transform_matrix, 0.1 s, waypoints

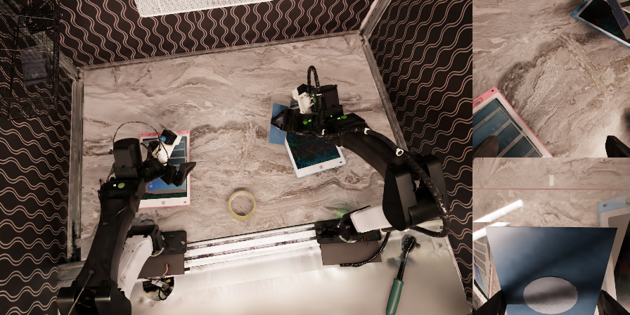R 346 -125 99, 36 63 -69, 9 -76 -64, 76. L 244 195 132, 50 -61 -62, -69 -71 15, 91. Camera -25 36 918, 31 -1 -95, -7 -100 -2
right matrix: 0.929 0.087 0.359 0.346 -0.170 -0.761 0.626 -0.125 0.328 -0.643 -0.693 0.099; gripper: 0.076
left matrix: 0.528 -0.689 0.497 0.244 -0.351 -0.710 -0.611 0.195 0.773 0.148 -0.616 0.132; gripper: 0.091

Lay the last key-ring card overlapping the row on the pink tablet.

right matrix: 0.888 0.193 0.417 0.353 -0.217 -0.624 0.751 -0.105 0.405 -0.757 -0.513 0.144; gripper: 0.072
left matrix: 0.524 -0.675 0.519 0.253 -0.208 -0.693 -0.691 0.174 0.826 0.254 -0.503 0.152; gripper: 0.092
